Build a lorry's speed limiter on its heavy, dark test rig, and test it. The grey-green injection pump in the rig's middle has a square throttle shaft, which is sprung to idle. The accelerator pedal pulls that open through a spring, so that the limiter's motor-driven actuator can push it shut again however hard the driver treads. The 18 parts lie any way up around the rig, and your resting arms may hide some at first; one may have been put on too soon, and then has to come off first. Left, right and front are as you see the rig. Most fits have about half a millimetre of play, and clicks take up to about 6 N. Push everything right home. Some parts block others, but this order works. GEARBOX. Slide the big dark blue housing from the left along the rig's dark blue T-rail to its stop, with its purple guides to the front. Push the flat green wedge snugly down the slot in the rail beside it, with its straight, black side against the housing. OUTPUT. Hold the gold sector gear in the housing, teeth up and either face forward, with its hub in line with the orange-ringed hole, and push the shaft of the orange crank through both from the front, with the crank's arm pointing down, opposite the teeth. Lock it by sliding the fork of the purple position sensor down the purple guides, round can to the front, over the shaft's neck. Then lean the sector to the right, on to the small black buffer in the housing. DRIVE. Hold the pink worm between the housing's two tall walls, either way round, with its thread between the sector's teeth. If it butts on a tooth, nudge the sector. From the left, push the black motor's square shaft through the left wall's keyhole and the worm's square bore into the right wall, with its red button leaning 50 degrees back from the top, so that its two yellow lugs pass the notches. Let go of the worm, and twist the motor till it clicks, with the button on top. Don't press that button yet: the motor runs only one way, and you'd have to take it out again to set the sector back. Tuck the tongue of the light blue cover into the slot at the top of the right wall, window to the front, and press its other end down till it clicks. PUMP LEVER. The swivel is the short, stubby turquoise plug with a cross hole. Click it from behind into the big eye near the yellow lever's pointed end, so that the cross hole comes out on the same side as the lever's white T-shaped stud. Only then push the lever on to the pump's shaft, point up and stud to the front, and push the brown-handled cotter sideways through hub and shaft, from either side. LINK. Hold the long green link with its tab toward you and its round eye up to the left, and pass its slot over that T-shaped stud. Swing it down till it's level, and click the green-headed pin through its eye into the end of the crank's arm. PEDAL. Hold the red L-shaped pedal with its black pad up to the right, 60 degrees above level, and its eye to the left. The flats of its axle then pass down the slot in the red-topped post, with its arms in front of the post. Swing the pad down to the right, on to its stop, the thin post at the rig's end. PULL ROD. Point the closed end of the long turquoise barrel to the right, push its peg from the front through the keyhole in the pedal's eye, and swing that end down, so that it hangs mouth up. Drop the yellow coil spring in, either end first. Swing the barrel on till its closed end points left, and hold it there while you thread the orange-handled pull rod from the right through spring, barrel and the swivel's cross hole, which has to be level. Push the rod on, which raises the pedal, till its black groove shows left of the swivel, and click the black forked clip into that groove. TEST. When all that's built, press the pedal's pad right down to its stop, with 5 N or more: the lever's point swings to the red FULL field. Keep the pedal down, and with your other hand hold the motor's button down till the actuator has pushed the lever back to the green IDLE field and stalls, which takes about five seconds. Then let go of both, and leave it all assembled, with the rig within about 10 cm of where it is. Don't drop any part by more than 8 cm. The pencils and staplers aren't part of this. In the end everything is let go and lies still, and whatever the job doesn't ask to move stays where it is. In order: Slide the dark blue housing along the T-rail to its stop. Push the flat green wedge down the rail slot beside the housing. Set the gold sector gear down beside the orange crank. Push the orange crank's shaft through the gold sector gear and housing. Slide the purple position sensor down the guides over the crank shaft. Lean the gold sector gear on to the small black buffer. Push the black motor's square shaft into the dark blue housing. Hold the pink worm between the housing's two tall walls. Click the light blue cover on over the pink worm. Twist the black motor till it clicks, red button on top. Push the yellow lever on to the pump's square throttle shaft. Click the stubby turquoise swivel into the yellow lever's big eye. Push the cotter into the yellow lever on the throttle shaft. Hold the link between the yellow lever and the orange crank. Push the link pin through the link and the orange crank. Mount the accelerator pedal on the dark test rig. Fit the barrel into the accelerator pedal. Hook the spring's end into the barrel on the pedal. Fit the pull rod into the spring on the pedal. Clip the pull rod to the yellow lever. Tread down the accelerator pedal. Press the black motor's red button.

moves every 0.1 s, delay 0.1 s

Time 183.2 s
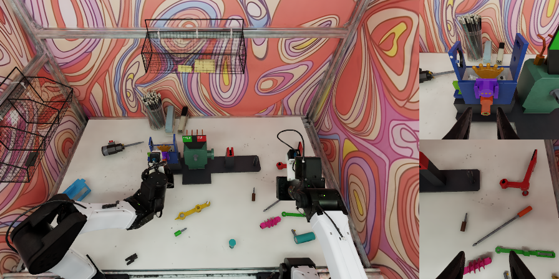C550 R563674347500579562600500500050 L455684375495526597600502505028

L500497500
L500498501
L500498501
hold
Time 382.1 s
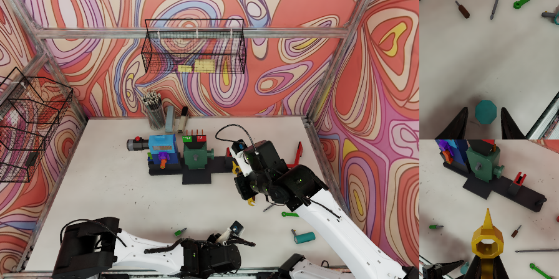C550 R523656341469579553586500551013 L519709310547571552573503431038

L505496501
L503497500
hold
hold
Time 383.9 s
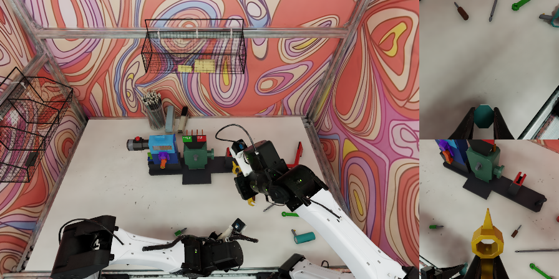C550 R523656341469579553586500551013 L519705311546574549572501431021

L484482510478491498490
L478494511474488499490
L475500509472487499490
L474498506471486499490
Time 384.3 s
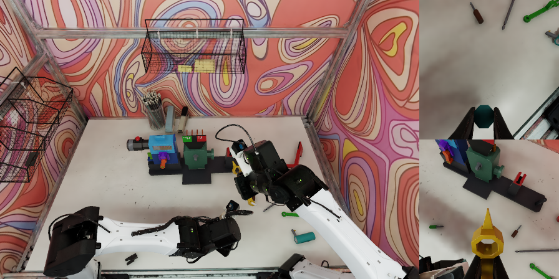C550 R523656341469579553586500551013 L516700317543581540580487441021

L475494504471486497490
L476489502471485496490
L476488500471485496490
L476486498471484496490
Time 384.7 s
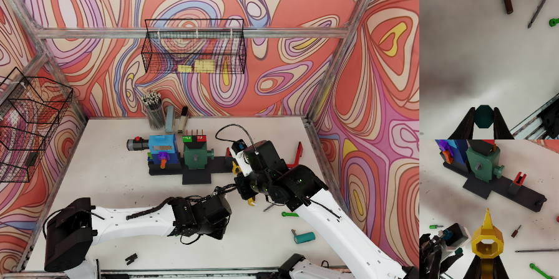C550 R523656341469579553586500551013 L509700323540588525588472461021

L475485497471484496490
R498496505503500501490 L475483499472485496490
R497492509506499501490 L476482501473485496490
R486486516520493500490 L478480505474486495490
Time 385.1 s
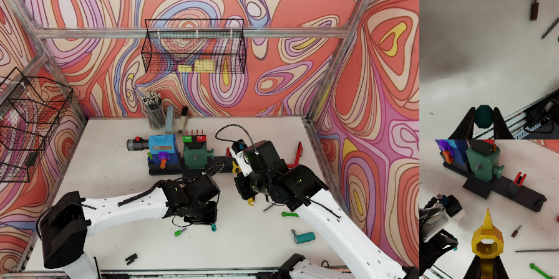C550 R523656341468579553586500551013 L502697327540591511591462486021

R475482522534487499490 L480479507475486494490
R466484520547480497490 L480479508475487494490
R461483517555476496490 L480480507475487494490
R460481514560474497490 L480481506474487493490
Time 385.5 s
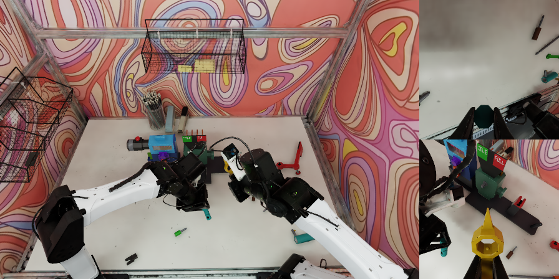C550 R516656344460563566577483562012 L496690335546589500588454510021

R459477512563473498490 L479483506474487493490
R463481509561474497490 L479483505473487493490
R466482505558475497490 L480481506473487492490
R471486502549478498490 L480478505473487490490
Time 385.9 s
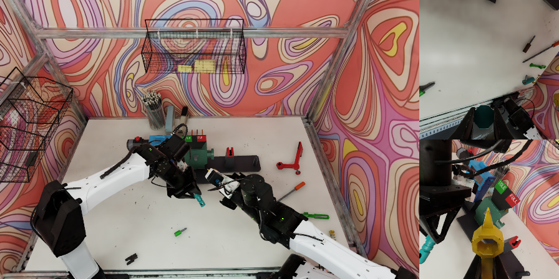C550 R506662347443532576555446564012 L489684343554584493581451533021

R475490501541481498490 L479476505473486489490
R482489500534484499490 L478474505474486488490
R486489498530486500490 L479472507475486487490
R488488496528487501490 L483475506478487488490
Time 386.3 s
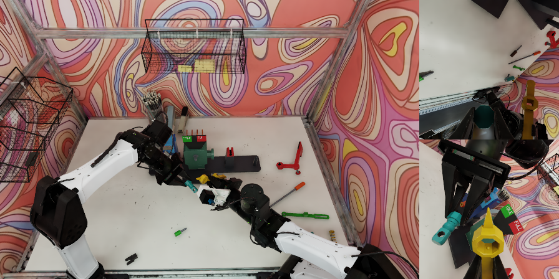C550 R499667348431515571540426554012 L482678350563577489569450552021

R488490495527488501490 L487477504481488489490
R489495495524488500490 L498484496485492492490
R491497495523489500490 L506489491488495494490
R494504497517492499490 L510494485491499496490
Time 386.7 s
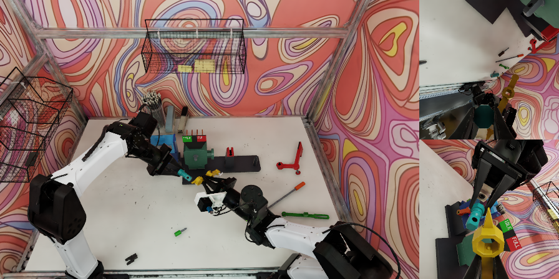C550 R494669350422502563531414541013 L477671356572569490555452568021

R496510498511494498490 L511495484493500497490
R500506497507497499490 L509496484494501497490
R502501496505498500490 L507496484494501497490
R503497495504499501490 L503496486495501497490
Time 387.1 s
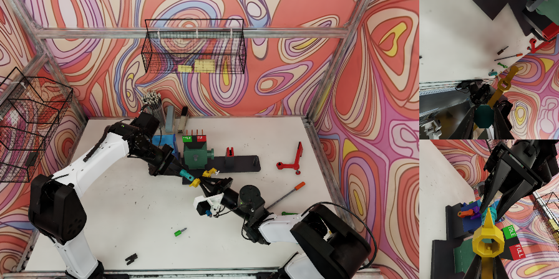C550 R492673351419500559526410536013 L478671356573568489554453570021

R504499495 L503496487495501497490
R504501496 L503495487495501497490
R504501496 L503495487495501497490
R504501497 L502495488496501498490
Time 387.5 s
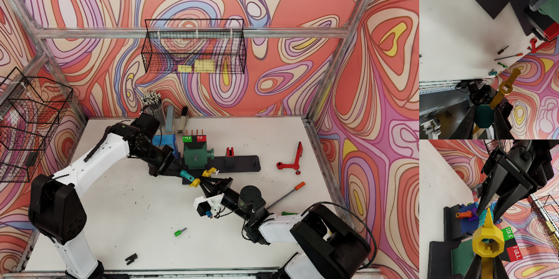C550 R492672350419498558526409533013 L479671355573567488553454571021

R502500498 L501495490497501498490
L500497493
L499499496
hold
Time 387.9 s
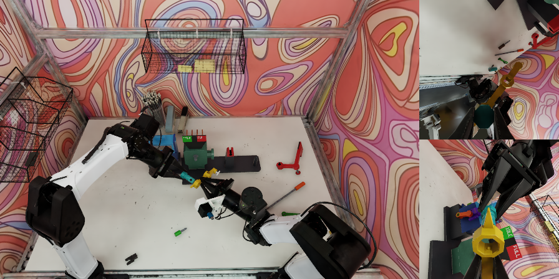C550 R492672350419497558526409533013 L479669352575565486553454572021

hold
hold
hold
hold
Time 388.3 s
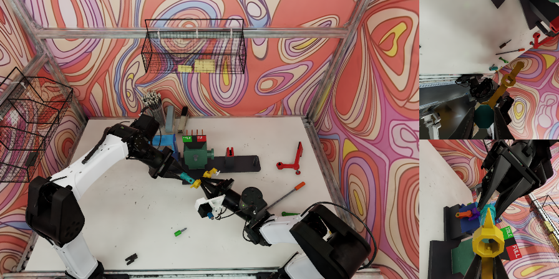C550 R492672350419497558526409533013 L479669352575565485553455572021

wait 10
R499499498505498498490 L495503500497498504490
R497498497509497495490 L489505499494496508490
R496498496515495492490 L485506498492494512490
R495497496519494490490 L484506497490492515490
R494498496521494488490 L484508496488491516490
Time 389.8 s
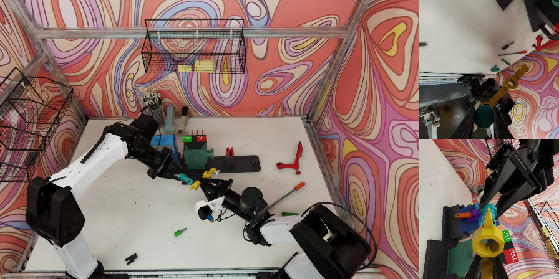C550 R492672349417496555521406526013 L478669351572568485553460575021

R492499496522493487490 L485509494487490517490
R491499496523493487490 L487509493486489517490
R491499498523493486490 L488508492485488516490
R490498499523494487490 L491507491485488515490
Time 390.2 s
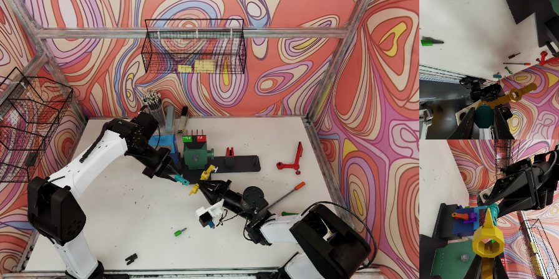C550 R491672347413496550510401510013 L474669350565574484551473582021

R490496500522494488490 L494507489486489513490
R491498501519495489490 L497507489487490512490
R492499501517496490490 L498507490488491510490
R493498503513497492490 L500506492490493508490
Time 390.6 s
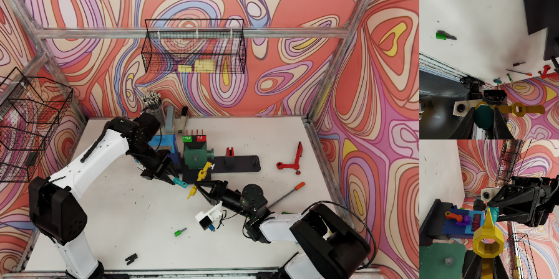C550 R489671345410496543498401487013 L473670347559579480544490589021

R494496504510498494490 L501506494492495507490
R496495504507498497490 L501506496494497506490
R497495504504499498490 L500505498496498505490
R498495504 L498505499497498504490
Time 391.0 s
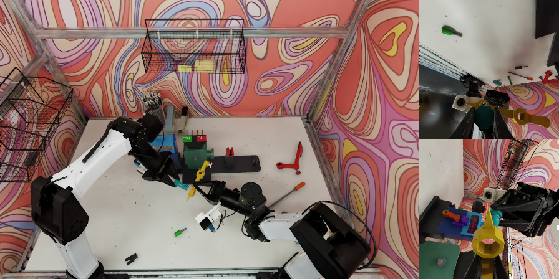C550 R488671345409498541493403478013 L474670345557579478540496591021

R497495504 L498504499497499504490
R497494504 L498504499498499503490
R498493505 L498504499498499503490
R498494504 L498504499498499503490
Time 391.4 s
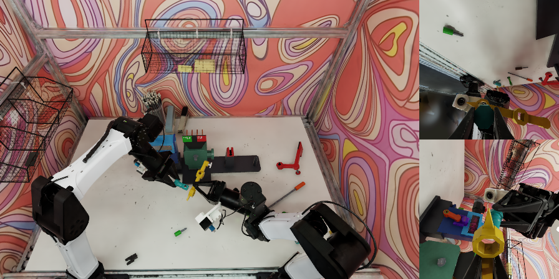C550 R488671345409499540492403477013 L474670345556580478540497592021

R499498502 L499504499
L500503499
hold
hold
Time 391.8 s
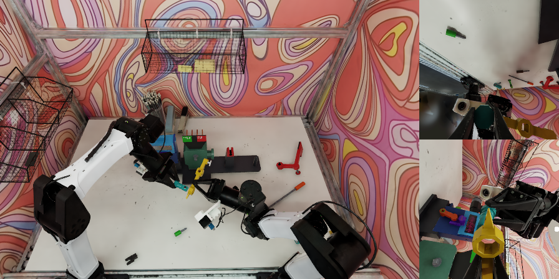C550 R487669346408497540492403476013 L473672345554581477539500592021

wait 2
L501499500
L502498500
L503499499
L504499499
L505500498
L505499499
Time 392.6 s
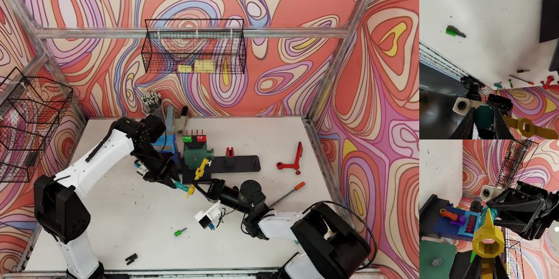C550 R487669346408498540492403476013 L474671344554581476539501592021

L505500500
L505500501
L505500501
L507500501
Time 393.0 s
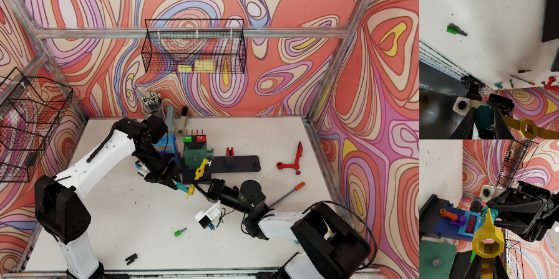C550 R487670346408498540492403476013 L475671344553581476539502592021

L509499500
L511499499
L514498498501500497490
R500498501 L516498497501501496490
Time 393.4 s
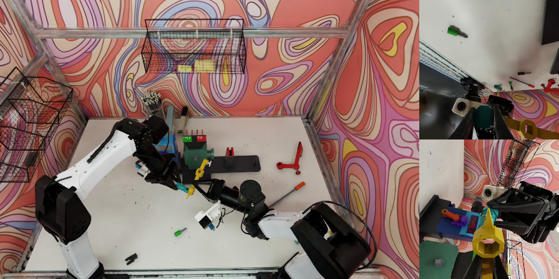C550 R487670346408499540491403477013 L475672344552582477538503593021

R500497500 L500500500500500500490
R500496501 L500500500
R500496500
R500496500
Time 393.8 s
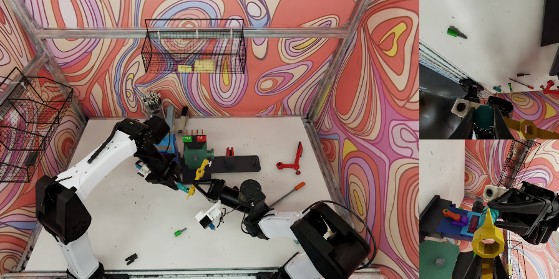C550 R488671346408499540491403477013 L475672344551583477537503593021

R500496500 L500500500
R500497500 L499500501
R500497501
R500498501
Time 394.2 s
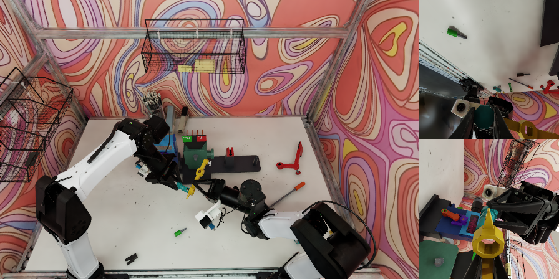C550 R488670346408498540492403477013 L475672344551583477537502593021

hold
hold
hold
hold
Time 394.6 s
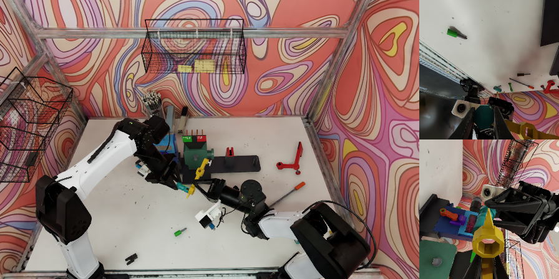C550 R488670346408497540492403476013 L475672344551583477538502593021

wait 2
L501499499
L501498500
L499498501500500498490
L499497501500501497490
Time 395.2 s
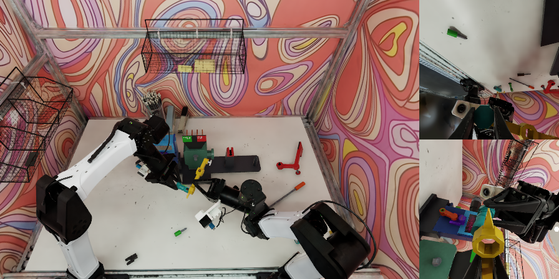C550 R488669346408497540492403476013 L475672344551583477538502592021

L500496501500501496490
R500502499 L500496501500501496490
R500503499 L500496502500501497490
R500503499 L500497502
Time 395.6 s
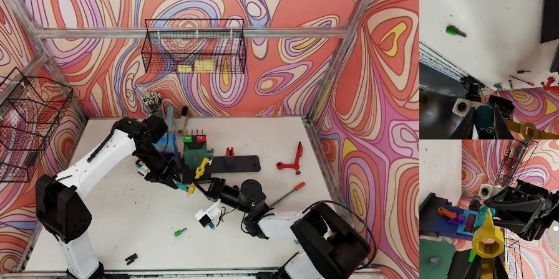C550 R488669347409497541492403475013 L475672344553581476539502592021

R500503499 L499498502
R500503498
R500503498
R500503499
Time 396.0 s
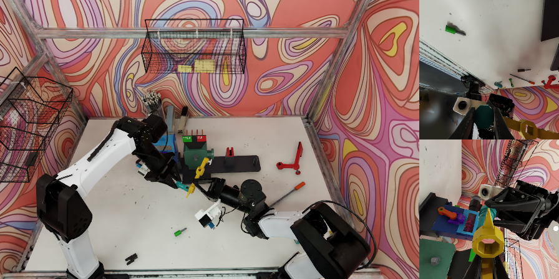C550 R488669347409497541492403475013 L475671344554580475540501592021

R500503499
R500503498
R500503498
R500503499
R500502499
R500502499
R500502499
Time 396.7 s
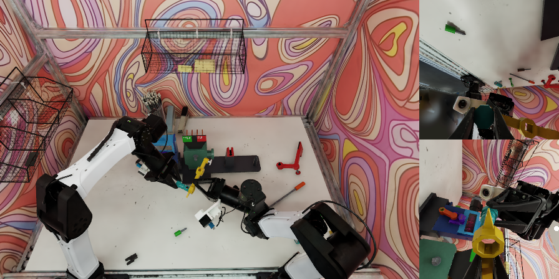C550 R488669347409497541492403476013 L475671345555580475540501592021

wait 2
L501500501502500500490
hold
L503500501503501501490
L504500501
L505500501
L505500501
L505501500
L506501499
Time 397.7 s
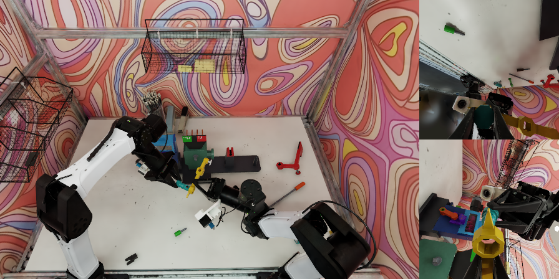C550 R488669347409497541492403476013 L475671345555580476540501592021

L505501500
L504501500
L503501500
L503501500
